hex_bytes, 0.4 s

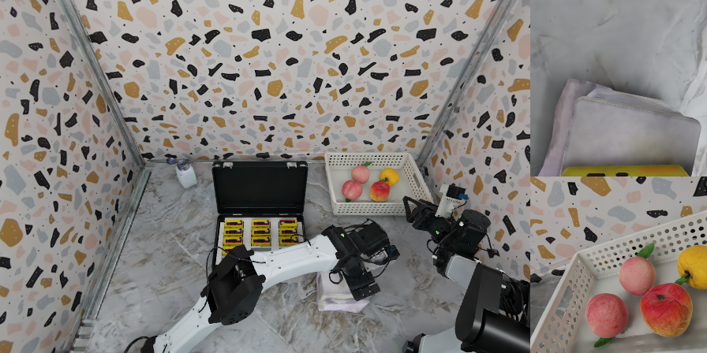R 439 687 525, -22 18 96, 90 42 13, 59. L 264 789 342, 42 90 10, 25 -1 -97, 94. Camera 873, 0 74 67, 100 0 0

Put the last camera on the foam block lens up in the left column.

8008008008008008005E580381E8078088037FC809
